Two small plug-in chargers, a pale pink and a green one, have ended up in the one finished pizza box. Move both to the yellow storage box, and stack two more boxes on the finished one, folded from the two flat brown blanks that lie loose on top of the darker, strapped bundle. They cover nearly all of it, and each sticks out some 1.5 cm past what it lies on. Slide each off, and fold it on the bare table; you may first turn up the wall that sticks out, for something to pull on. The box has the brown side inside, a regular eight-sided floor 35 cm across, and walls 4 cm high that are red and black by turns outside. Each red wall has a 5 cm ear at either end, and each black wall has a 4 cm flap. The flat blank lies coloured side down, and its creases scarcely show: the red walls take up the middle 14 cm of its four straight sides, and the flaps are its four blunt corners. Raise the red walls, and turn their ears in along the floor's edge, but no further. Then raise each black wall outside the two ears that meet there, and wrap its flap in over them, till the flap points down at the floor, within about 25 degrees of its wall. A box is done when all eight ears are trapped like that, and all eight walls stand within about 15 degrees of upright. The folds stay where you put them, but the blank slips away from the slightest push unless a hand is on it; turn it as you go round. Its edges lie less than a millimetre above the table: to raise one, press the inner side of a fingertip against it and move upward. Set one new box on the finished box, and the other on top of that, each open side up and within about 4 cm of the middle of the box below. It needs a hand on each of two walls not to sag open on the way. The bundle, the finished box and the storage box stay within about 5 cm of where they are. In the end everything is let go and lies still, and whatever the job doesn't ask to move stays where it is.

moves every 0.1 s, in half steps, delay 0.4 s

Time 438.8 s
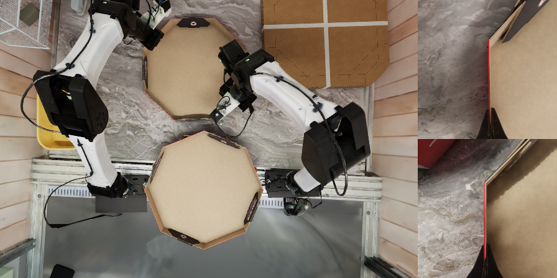C589 R519676284476596488426490567001 L455679343525593528572502430001

R503394476 L499364472
R504402462494498498499 L498368458
R505436432492498498499 L500406430494496500499
R507464410492500496499 L505430408
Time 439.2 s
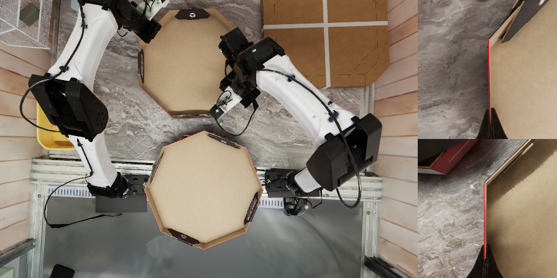C589 R518659286475597491427487567001 L455665345525592529571503430001

R508488412492500494499 L505448410
R510506411492500492499 L512458415502498502499
R510516417496500492499 L512470421
R508520429498500494499 L511478431506498502499
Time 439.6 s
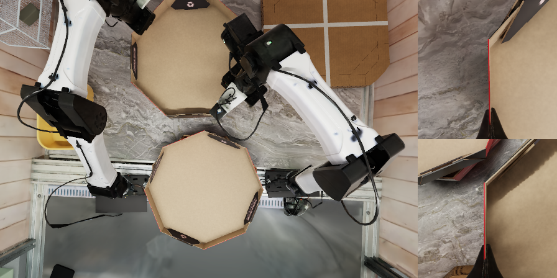C589 R518645280473596492427485567001 L454653339526593528571501430001

R506516428 L511474431508498502499
R502514430 L508472429510498501499
R503516436 L507474438510498501499
R503516432502500496499 L507472434510498501499
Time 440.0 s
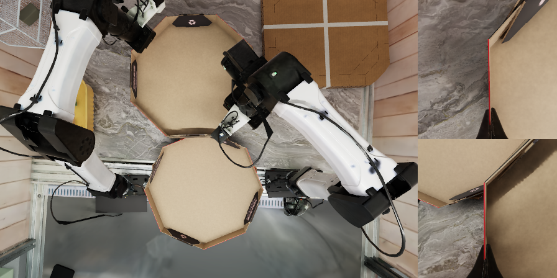C589 R520645265474596488427489568001 L456652325526594524571498429001

R502516430 L507474432510498501499
R501518436 L507480438510498501499
R503516432 L509478433510498501499
R502518430502502496499 L509480431510498501499
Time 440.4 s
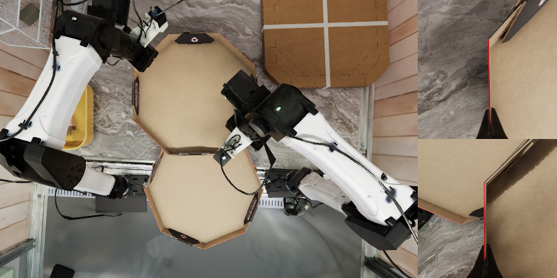C589 R521644253474596489428489568001 L458651313526593524570499429001

R501518436 L507482438508498502499
R501516434 L507480434508498502499
R500516430 L507482432508498500499
R499518436 L507486436508498500499
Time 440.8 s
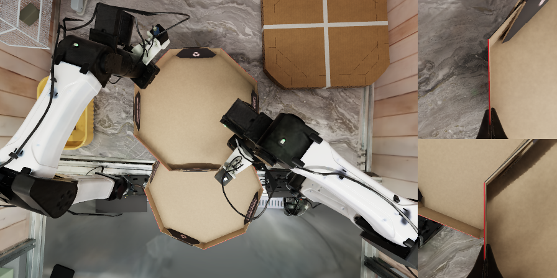C589 R522645241474596489428489569001 L459651301526593524570499429001

R501518432 L507486432508498500499
R498518430 L507486432508498502499
R497518436 L505488438508498502499
R497516434504502498499 L505488434508498502499
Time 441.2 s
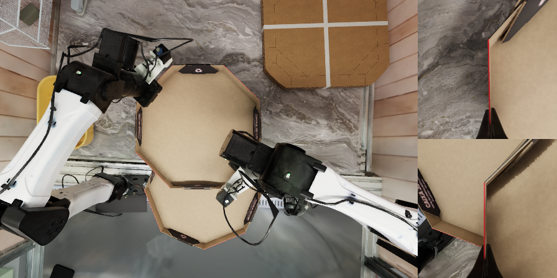C589 R523645229475596489428489569001 L460651289526593525569499428001

R496516428 L504492428506498502499
R495518434 L503492434
R495516432 L503492432
R492518428 L502496428
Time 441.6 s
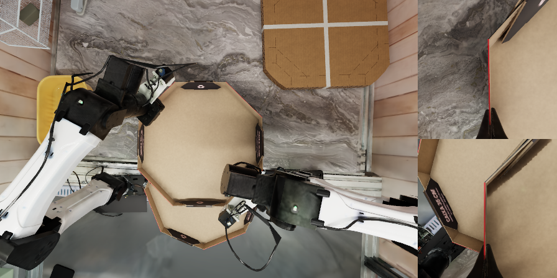C589 R524645217476596489429490569001 L462650279526593526569500428001

R493516432502502502499 L499498432
R490516430 L496498428502496502499
R488516428 L496498428
R488516430 L497500432
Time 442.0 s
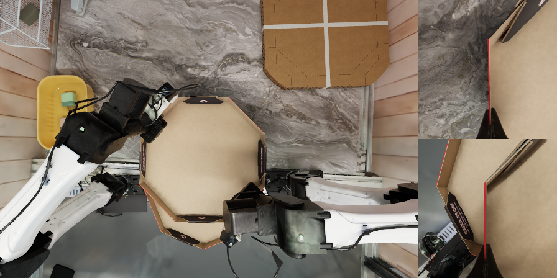C589 R526646205477597490429490570001 L464650267527593527568501427001

R485524439 L495506440
R481528451 L494514452
R482530457 L492518458
R482532465504502504499 L492514466
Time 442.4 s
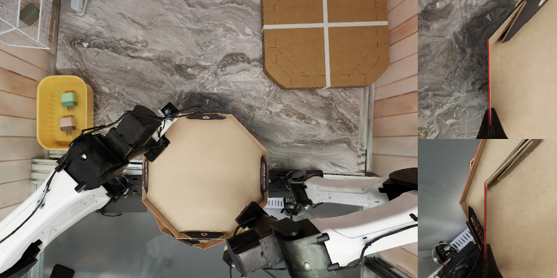C589 R528646194477597490429490569001 L465650255527592527569501427001

R484530471 L495510474
R485528479506502502499 L495508480
R485530485 L495510486
R486534491506502502499 L496512492
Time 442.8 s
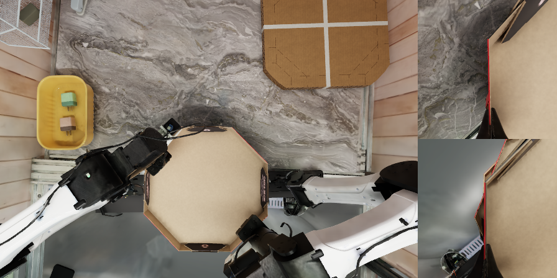C589 R528648186477597489429491570001 L466653248526593526568501427001

R488536495506500502499 L496514494
R488538495506500502499 L496514496
R488532497506500502499 L496508496
R488526499506500502499 L496502498
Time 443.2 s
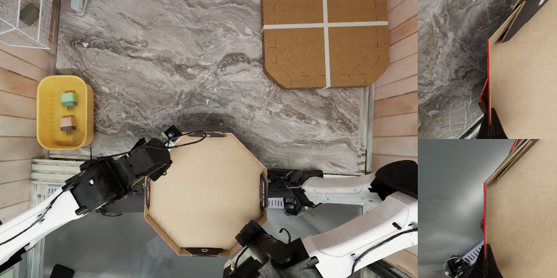C589 R527650183477597489429491570001 L466655245526593526568502427001

R488522499506500502499 L496498500
R488520501506500502499 L496496500
R488520501506500502499 L496496500
R488520501506500502499 L496496500
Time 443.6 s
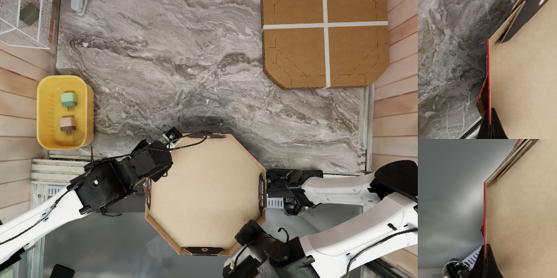C589 R527652183477597489429491570001 L466657245525593526568502427001

R490516501506500502499 L498496500
R490508501
R492502500
R492500500
R494500500
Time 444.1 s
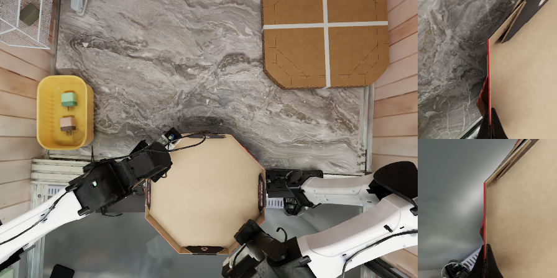C589 R527654183478597490429491570001 L465656245526592528568503427001

R494500500
R496500500
R496498500
R496498500
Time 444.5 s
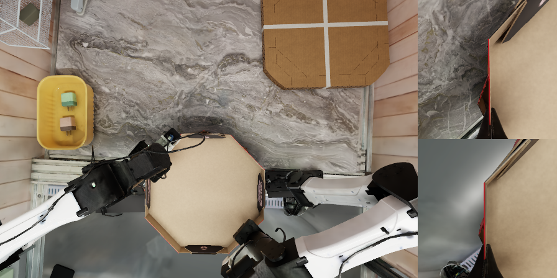C589 R526655183477597491429490570001 L465657244525592528568503427001

R496498500
R496498500
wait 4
R496498500500500502540 L502500502502500498540
R496498500500500502540 L502498502502500498540
R502498498498502500536 L500500500502506500536
R512498495496502494510 L494502498502510506511
R514500495496502492505 L492502496502512506506
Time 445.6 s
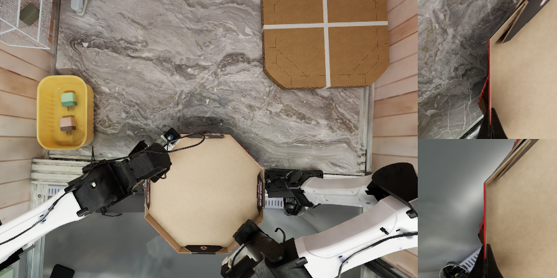C589 R526655183476597492429488570013 L465657244526592528571502429013

R514500495496502492500 L492502496502510506500
R514500497496502494500 L492502496500508506500
R512500497496502494500 L492502498500506504500
R510456497 L494458498
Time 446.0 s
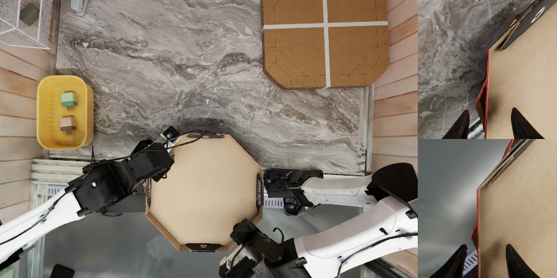C589 R524655183473596494429485569049 L466656245527592529572500430048

R506412498 L496414500
R502374498 L502372502
R504366502 L502358502
R530422492506498492500 L475412521496498506500
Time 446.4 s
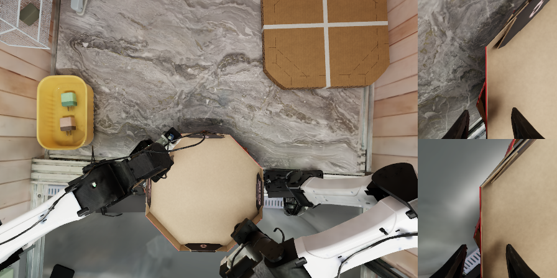C589 R526654183476597493430487570049 L465656244526593528568503427048

R551476479509498488500 L452466542493498510500
R559512471509498488500 L441502555493498512500
R548512467510502492500 L449502561492506508500
R536510464506506498500 L465494562496512502500
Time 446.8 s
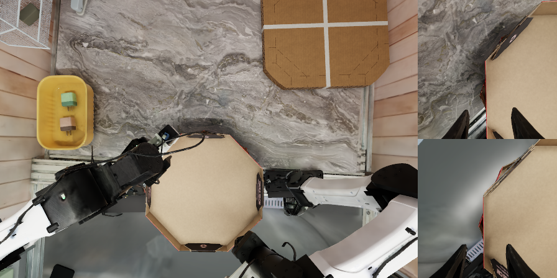C589 R523632181470595488431487571049 L467635246531590530567501426048

R528508465506506500500 L471488564498512498500
R515504475504508502500 L488484545502514496500
R505500480504508504500 L494482538502514496500
R501496480502508504500 L494482536502510496500
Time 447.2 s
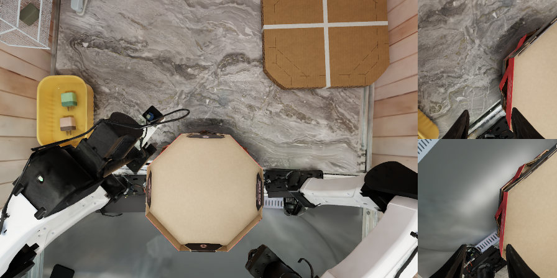C589 R533632174477597489426490567049 L456636257522594527572504431048

R503492478502506506500 L492482538502506496500
R501492480502504506500 L492484534502504496500
R499494484502504506500 L495484526502504496500
R497496488502504506500 L497484524502504494500
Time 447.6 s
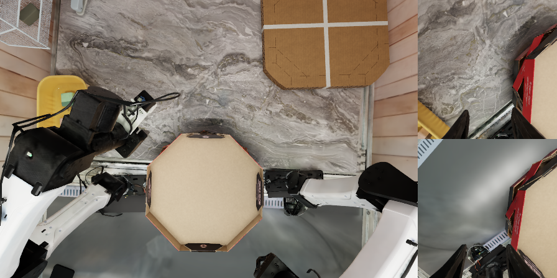C589 R537633169478597490427490567049 L453636263522594526569504428048

R497496490502504506500 L497486522
R497496490502502506500 L497486522
R495496488502502506500 L497486522
R495496490 L499486520500500496500
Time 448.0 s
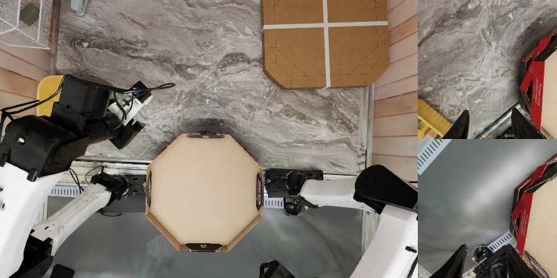C589 R539632166478597490427490568049 L450635267522594526568504427048

R494496494502502504500 L503488516
R492498496502502504500 L505488512
R490498499502502506500 L504488508
R490498499502502506500 L504488508
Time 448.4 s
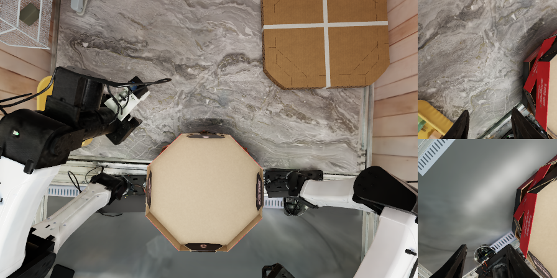C589 R540632165478597490427490568049 L448635270523594525567504426048

R490498499502502506500 L504488508
R490498499 L504488508
R492498498 L504490508
R494498500 L504496504
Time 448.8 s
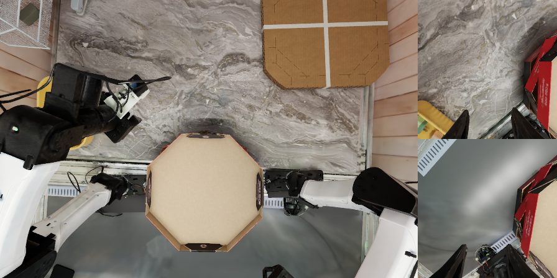C589 R540632164478597490428490568049 L448635270522594524567504425048

R496498500
hold
hold
hold
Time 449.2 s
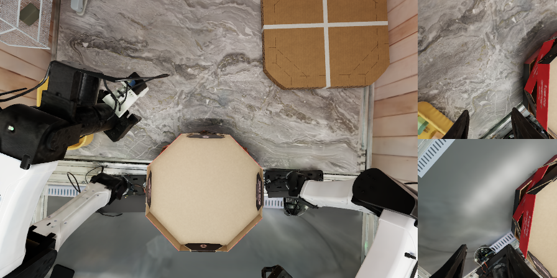C589 R539632164476597492428488569049 L449634271524594525567503426048

hold
hold
hold
hold
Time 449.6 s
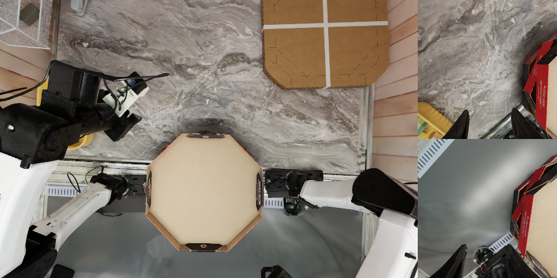C589 R539632164475597492429487569049 L449634271524594525567502426048

hold
hold
hold
hold
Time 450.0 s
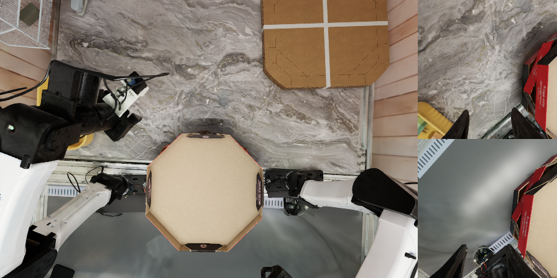C589 R539632164475597492429487569049 L449634271524594525567502426048

hold
hold
hold
hold
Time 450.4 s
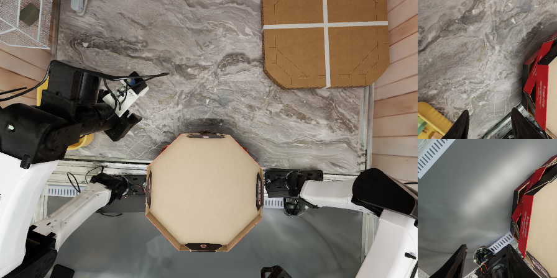C589 R539632164475596492429488569049 L449634271524594525567502426049

done
